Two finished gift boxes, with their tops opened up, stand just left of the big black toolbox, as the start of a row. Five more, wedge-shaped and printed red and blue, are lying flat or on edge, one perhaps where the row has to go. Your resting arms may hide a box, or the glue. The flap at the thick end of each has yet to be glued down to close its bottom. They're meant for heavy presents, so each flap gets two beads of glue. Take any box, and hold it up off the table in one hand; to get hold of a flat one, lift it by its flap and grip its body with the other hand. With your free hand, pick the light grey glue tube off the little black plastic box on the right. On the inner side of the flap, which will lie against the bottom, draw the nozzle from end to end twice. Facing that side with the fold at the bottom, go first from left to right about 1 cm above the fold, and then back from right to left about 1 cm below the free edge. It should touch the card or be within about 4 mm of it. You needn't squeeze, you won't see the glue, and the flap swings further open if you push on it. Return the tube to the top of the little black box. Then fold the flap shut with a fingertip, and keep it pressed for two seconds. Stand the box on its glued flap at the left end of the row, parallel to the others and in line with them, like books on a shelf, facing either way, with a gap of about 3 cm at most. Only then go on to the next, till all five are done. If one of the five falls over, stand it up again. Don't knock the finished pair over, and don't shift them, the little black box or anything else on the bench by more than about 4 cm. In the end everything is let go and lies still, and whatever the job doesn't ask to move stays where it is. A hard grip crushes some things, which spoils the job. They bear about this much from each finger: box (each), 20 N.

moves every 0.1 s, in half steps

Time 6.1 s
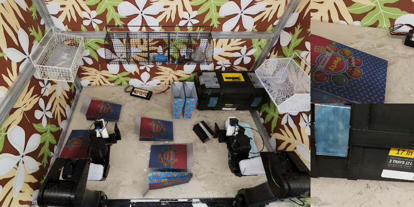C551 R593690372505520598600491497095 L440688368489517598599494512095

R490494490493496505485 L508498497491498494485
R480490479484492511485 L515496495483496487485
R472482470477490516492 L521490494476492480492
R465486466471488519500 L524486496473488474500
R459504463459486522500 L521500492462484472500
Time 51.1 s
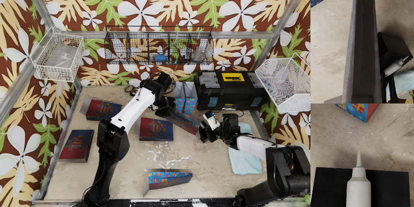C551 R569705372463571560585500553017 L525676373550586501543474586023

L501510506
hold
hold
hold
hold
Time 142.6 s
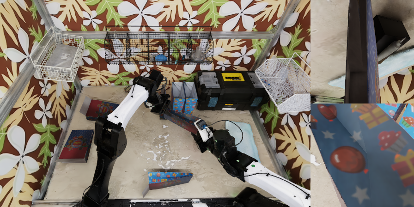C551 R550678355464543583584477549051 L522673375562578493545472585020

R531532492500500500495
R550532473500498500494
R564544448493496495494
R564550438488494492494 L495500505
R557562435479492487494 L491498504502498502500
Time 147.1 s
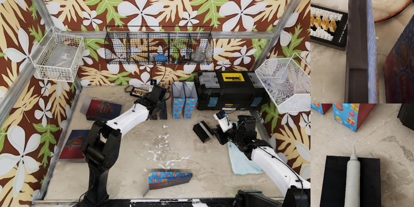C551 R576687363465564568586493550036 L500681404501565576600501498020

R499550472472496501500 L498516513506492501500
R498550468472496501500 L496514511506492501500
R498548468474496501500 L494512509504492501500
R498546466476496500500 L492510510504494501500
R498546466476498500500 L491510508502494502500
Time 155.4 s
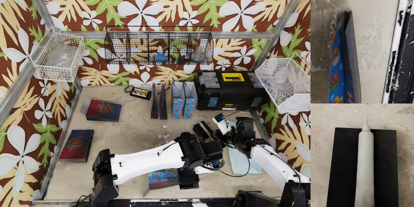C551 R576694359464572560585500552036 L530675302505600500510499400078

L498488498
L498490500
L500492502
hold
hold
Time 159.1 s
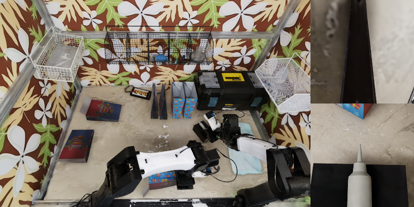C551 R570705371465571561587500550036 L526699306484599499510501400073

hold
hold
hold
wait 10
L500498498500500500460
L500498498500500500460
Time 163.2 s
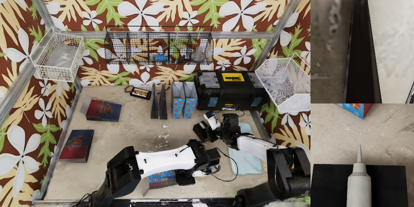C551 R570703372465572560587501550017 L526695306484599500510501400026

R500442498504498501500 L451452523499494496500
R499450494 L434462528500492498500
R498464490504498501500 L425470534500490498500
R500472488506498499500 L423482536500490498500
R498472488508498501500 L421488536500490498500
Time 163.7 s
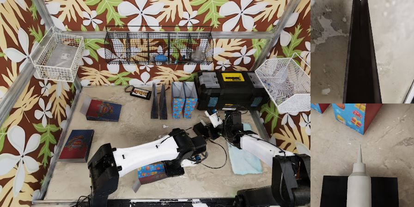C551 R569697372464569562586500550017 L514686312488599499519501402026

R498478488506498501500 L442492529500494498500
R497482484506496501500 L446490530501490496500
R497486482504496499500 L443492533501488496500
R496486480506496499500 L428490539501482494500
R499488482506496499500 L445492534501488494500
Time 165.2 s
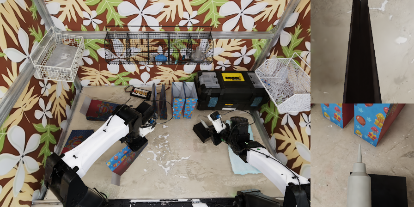C551 R567688363459559570584495554017 L480676332499600502573502432026

R491476475517494503500 L498508535500446488500
R491478475517494503500 L504508536500444488500
R491480473519496503500 L511508539500444488500
R489480473518494501500 L518508544500442488500
R490478475519496503500 L521510547500442488500
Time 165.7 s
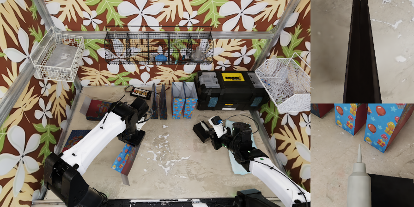C551 R566685358456553573582492556017 L478676336503600503592499460026

R490478477519496503500 L525514548498442488500
R490480477519496503500 L525516546498442488500
R492482477517496503500 L529514548498440488500
R492482477519498503500 L529514548496440489500
R490482477519498503500 L531514549496440489500
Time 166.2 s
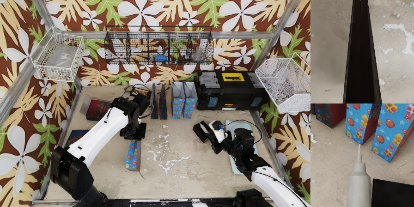C551 R563683353452545575580488558017 L481676342506600504600494494026

R490482479519498503500 L534516551496440489500
R495482483517500503500 L533516549494440487500
R498484486517502503500 L535516551494440487500
R496486487517502503500 L535516551492440487500
R496486487517502503500 L537518550492440487500
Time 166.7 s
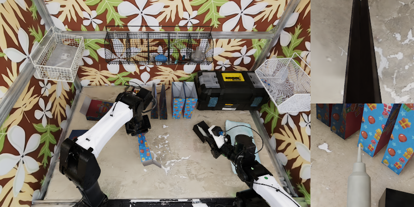C551 R560680348448538576578484561017 L486677349510599503595489529026

R496484489519502503500 L538518552492440487500
R496482491519502505500 L537520550492440487500
R497484492519502505500 L538518552490440488500
R495484495519504505500 L540518554490440488500
R495484497519504505500 L540520556488440488500
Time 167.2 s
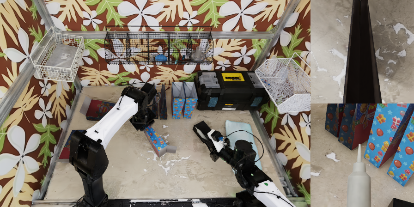C551 R557679345444531577576480562017 L493677356515599504578485560026

R495480497521504504500 L540522552488440488500
R498480500521504506500 L537522548488444488500
R498478502519504507500 L532522543488450488500
R499480504517504505500 L529520539488458490500
R501480506515506503500 L522520531490470492500
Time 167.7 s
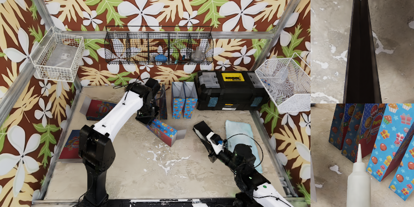C551 R555677344442523578575477562017 L499677363520598505556484581026

R499482504511504504500 L517522527491476494500
R499484504509504503500 L515524526491478496500
R496486503507502503500 L517524529493478495500
R495486505 L517526527491478496500
R493482505504502501500 L517526525491478496500
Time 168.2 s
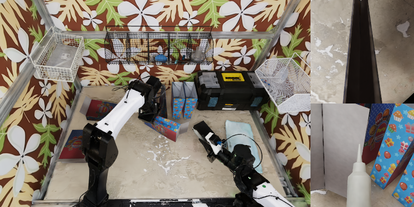C551 R553677344440521577573476564017 L501676366522597506544485588026

R495480507507502503500 L517524525491482496500
R499476508507504503500 L512526520491486497500
R504472509509504503500 L507526515493492497500
R504470509509504504500 L504528511494496499500
R503472508509506504500 L504528509494498499500
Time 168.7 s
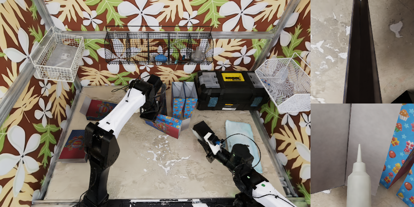C551 R552677344439522576572476565017 L502676368523597506539485591026

R503474508509506503500 L504528509494498501500
R503476508509504503500 L504528509494498501500
R505480507507504503500 L502526510
R505488505 L502516510
R502496502 L501506506
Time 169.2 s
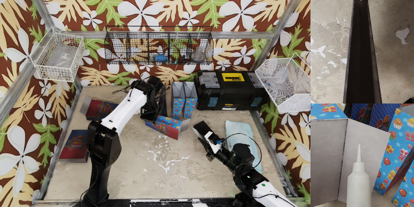C551 R552674345440519578573475563017 L502680369522597503538489592026

L503498504
L502496502
L502496502
L502496502
hold
hold
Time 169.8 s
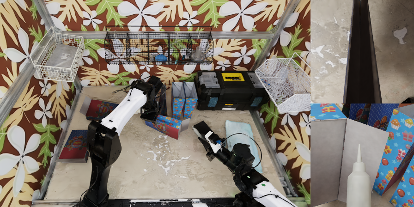C551 R552674345440519578574475562017 L502680369523597504538488592026

hold
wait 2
R488504514493498497504
R475506529487496494500
R468502538484494493500
R466502537487494494500
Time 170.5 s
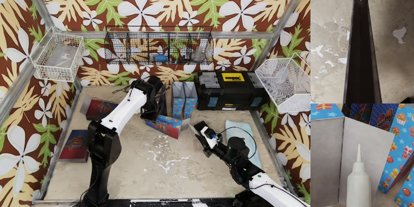C551 R549676350440527576572477565017 L502680369523597504538488592026

R474500525491496496500
R479494518
R486494515
R490498512
R499514504495500497500
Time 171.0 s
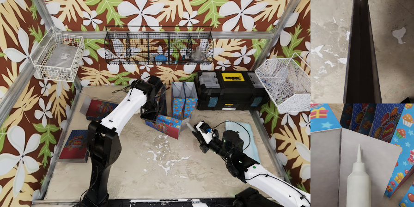C551 R546676353440530574571478567017 L502680369523597504538488592026

R504530499491500496500
R510540500489502494500
R513550502484502493500
R512558498482502493500
R509564496482502491500
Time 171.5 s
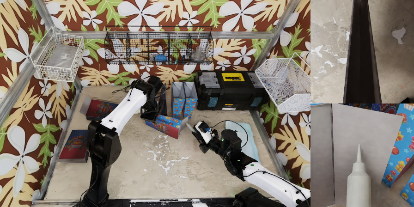C551 R547680355442535573572480567017 L502680369523597504537488592026

R507564493480500491500
R508568490480500491500
R508566490480500491500
R508564490480500491500
R506556497482500493500
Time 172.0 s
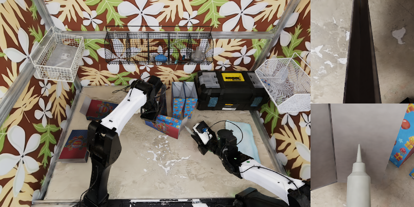C551 R548689355444544570572483568017 L502680369523597504537488592026

R504546501484500493500
R504546501484500493500
R502544502485500495500
R502538502487500494500
R502530502489500496500
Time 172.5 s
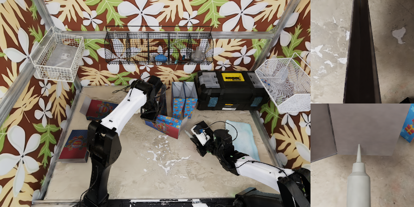C551 R548698355447553566571487569017 L502679369523597504537488592026

R507512493496500499500
R512500486502500500500
R511498482
R523494480505504503500
R537494479507508503500
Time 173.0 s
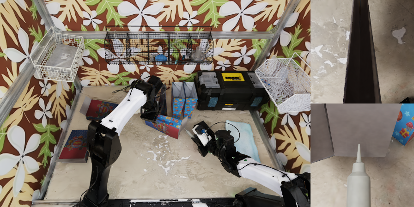C551 R550695354447550568573486567017 L502679369523597504537488592026

R531500482504508501500
R518504487
R506514489
R504520489494500499500
R504520489494500499500
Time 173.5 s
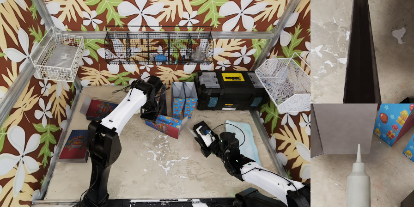C551 R553693354448547572575484564017 L502679369523597504537488592026

R504520489494498499500
R504518489
R503512493
R499508494
R497504496
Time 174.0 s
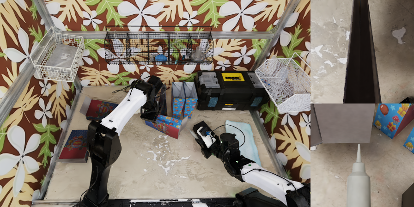C551 R554695353449548571575485564017 L502679369523597504537488592026

R497504496
R497504496
R499504496
R500504498
hold
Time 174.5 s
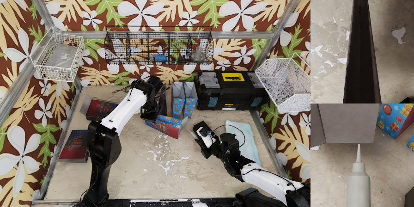C551 R553695352448548570575486565017 L502679369523597504537488592026

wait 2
R493506519495500497500
R485512541489500496500
R473504541491496497500
R466480537502494502500
R469472522507494503500
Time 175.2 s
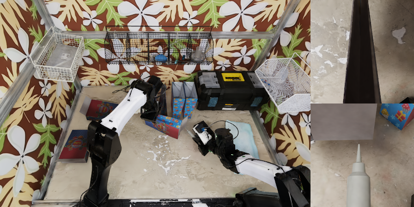C551 R551700357449555566574489567017 L502679369523597504537488592026

R475476517507494503500
R484474511507496503500
R491472504509498504500
R490458502513498506500
R490446502518498507500
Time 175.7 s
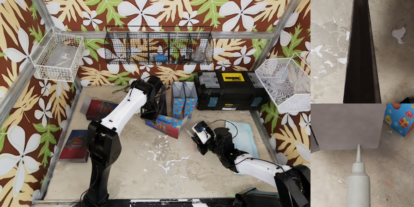C551 R550698357448554566573488567017 L502680369523597504537488592026

R492440499520498509500
R491444497520498509500
R493448497518498507500
R491448497518498507500
R490434502520498509500
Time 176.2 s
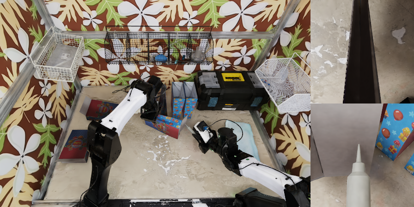C551 R550689357445545571573484566017 L502680369523597504537488592026

R489424506522498510500
R489422506522498510500
R489422506522498510500
R489420506522498510500
R489418506524498510500
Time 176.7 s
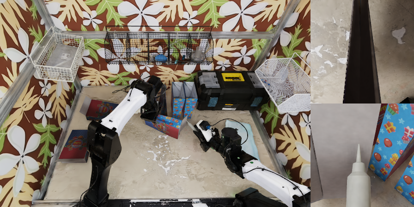C551 R549681357444536574574481565017 L502680369523597504537488592026

R489426506522498508500
R489432504518498509500
R502450498516500507500
R511464492513502506500
R518476487511504504500
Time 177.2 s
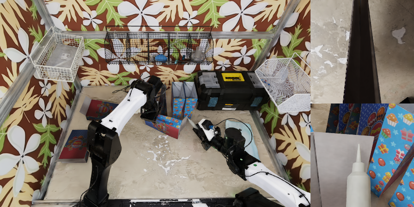C551 R549674356442529576574479564017 L502680369523597504537488592026

R518494487507504503500
R516498485507504503500
R512494486507504503500
R509484484511502504500
R510478488511502504500
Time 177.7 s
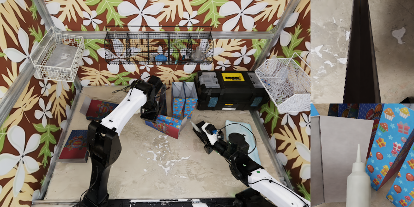C551 R552675352443527578575478563017 L502680369523597504537488592026

R510482488511502504500
R510484490509502504500
R505488493507502503500
R504486497507502503500
R500486500
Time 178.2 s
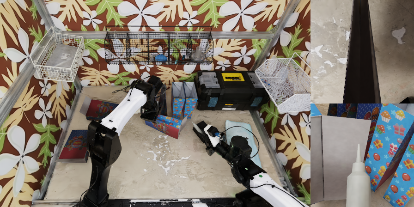C551 R553675351443525579575477561017 L502680369523597504537488592026

R500486500
R500486500
R502486502506502501500
R502488502
R502490502
R502492502
R502494502
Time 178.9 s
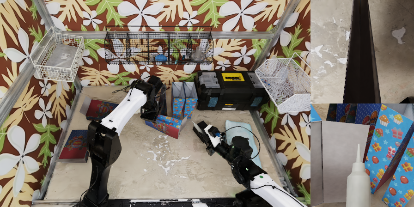C551 R554673351443523579576477561017 L502680369523597504537488592026

R502496502
hold
hold
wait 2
R525504493494502499507
R552506487488506500500
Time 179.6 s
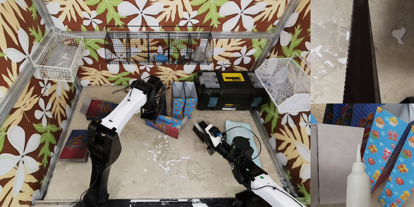C551 R556672351446522581577476558017 L502680369523597504537488592026

R561522501473510497500
R547544514457508496500
R525562536446506493500 L503496495504510501500
R519568549444508494500 L507492493509522503500
R510548535459506497500 L505492493509520503500
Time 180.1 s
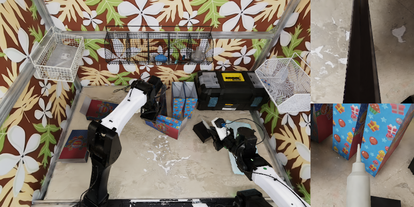C551 R566680358455542579583486554017 L503680369523597504542487590026

R509542539463508498500 L506488491511528504500
R508538547467512498500 L508484488513534506500
R509534549469514497500 L506482489513530506500
R512548547465516496500 L504476491515534505500
R512556545461518497500 L504472491519538507500
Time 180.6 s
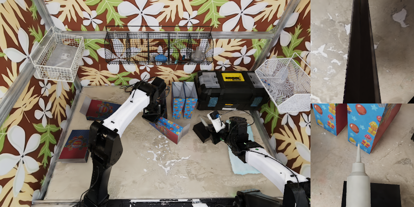C551 R568689367462559572586493551017 L506679367522597504558484580026

R509548537467516498500 L501470494519532505500
R506554523471514499500 L503468491519536507500
R506556509476512500500 L502462489521540506500
R503544508480510502500 L499462492519530505500
R501542506488506502500 L500458490521532504500
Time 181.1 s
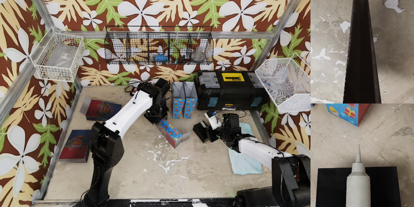C551 R570700370469571564589499545017 L508679366520598505574481564026

R497532509496504503500 L498456490523534504500
R495530507 L498454490521530504500
R496528501 L500452488523536504500
R496518499 L500454488523540506500
R496510501 L500452488525544506500
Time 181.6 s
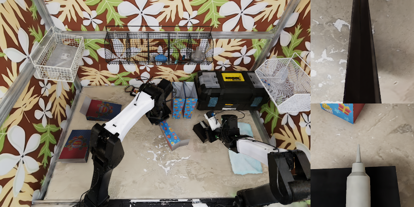C551 R570703372470570565590498544017 L510677363519598508587479545026

R496510499494500503500 L500450488525542504500
R495512497492500501500 L498450490523536504500
R495512495492500501500 L498454490523534504500
R495506497 L498456490523534504500
R497502496 L500456490523534502500
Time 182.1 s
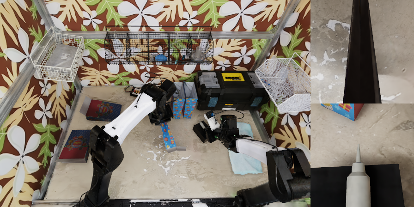C551 R570705371470571564590500543017 L512674361519598511595479522026

L497458494520524500500
L493464497516514501500
L490470502512506500500
L490474502512504500500
L492472501510502498500
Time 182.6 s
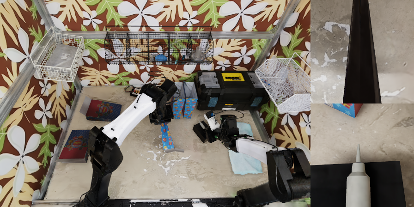C551 R570705371470572563590500543017 L512672361520597512597479513026

L492474501510500498500
L492476499510500498500
L494482501506500499500
L498492500
L500504502
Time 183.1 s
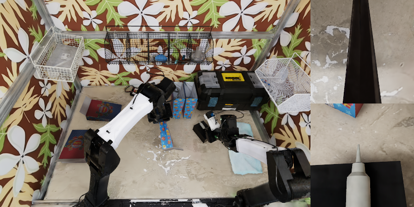C551 R570705371470572563590500543017 L511668361521596517597477512026

L502506502
L502506502
L502506502
L502506502
L502506502
L502506502
L502506502
L502506502
L502506500
L500504500
hold
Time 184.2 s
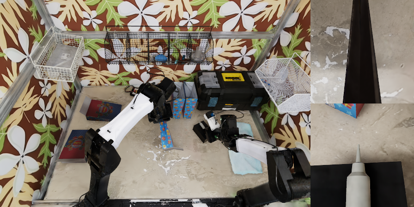C551 R570705371469572563590500543017 L511669361521596516597477512026

hold
hold
R500498502502500500536
R500500502502500500536
R500500502502500500519
hold
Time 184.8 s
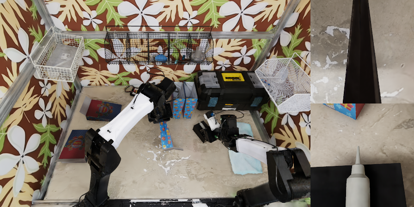C551 R570704371469571563590500543052 L511669361520597516597477512026

hold
hold
R503474493
R504448487
R499416470508494499500
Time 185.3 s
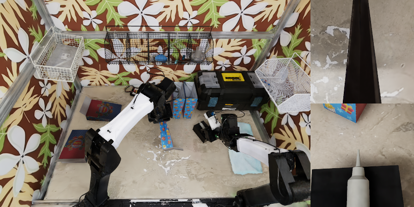C551 R570700371469570564590500543052 L511669361520597516597478512026

R492394457516486497500
R478402423521478494500
R463418397523472490500
R458450390521472490500
R463480395514478487500
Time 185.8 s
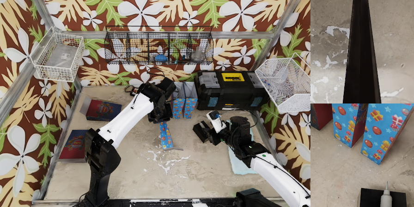C551 R562676358459554573582488556052 L511669361520597516597478512026

R472500410508484486500
R487512439502492487500
R488510445506494487500
R480508443510494486500
R465504431516488487500
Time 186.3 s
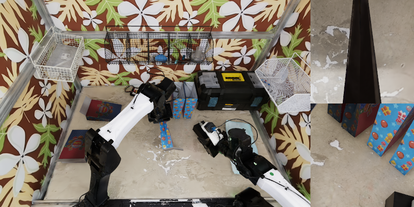C551 R553672344450548572573479565052 L511669361520597516597477512026

R455498443522488488500
R453500464526490487500
R465504484524496488500
R462508517519504491500
R457510542513510494500
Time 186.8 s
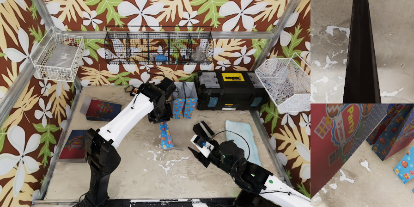C551 R541672336443542571563467570052 L511669361521597516597477512026

R467508542509510496500
R467502518511510502500
R465484498514508508500
R463488476514508510500
R469508465507510507500 L503500504
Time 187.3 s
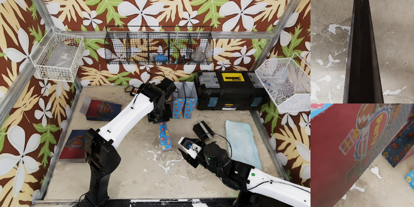C551 R530676335443543570560463571052 L511669360520597515597478511026

R470514471505512505500 L505500503
R473520487503516504500 L505500503
R484518499500516502500 L503500504
R486506513503516506500
R486492523505514507500
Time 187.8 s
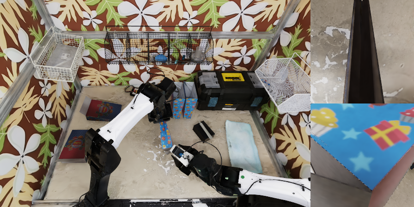C551 R524681331445543571561462570052 L512669361521596516597477512026

R482488526505512507500
R482482524503510508500
R488476524506508509500
R492480526506508509500
R496486525503508508500
